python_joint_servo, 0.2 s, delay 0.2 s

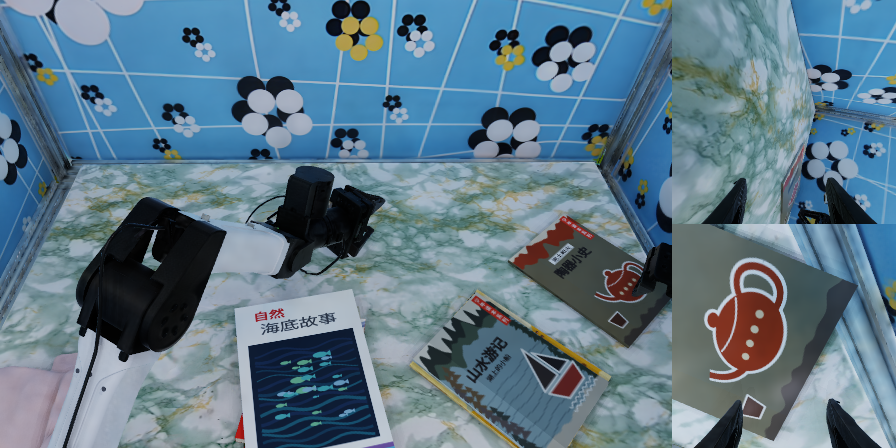R joints -32 115 82 -49 -8 -3, 358 -499 50, 20 3 -98, -47 -88 -12, 59. L joints -31 136 89 23 16 -84, 523 -61 70, 61 -68 -40, 28 -29 91, 58. Camera -101 12 716, 68 -1 -73, -1 -100 0
right.servo_j([-0.551, 2.002, 1.440, -0.856, -0.137, -0.055])
right.gripper.move(0.059)
left.servo_j([-0.532, 2.373, 1.558, 0.407, 0.276, -1.468])
left.gripper.move(0.058)

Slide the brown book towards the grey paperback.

right.servo_j([-0.553, 2.004, 1.444, -0.829, -0.125, -0.059])
right.gripper.move(0.060)
left.gripper.move(0.060)
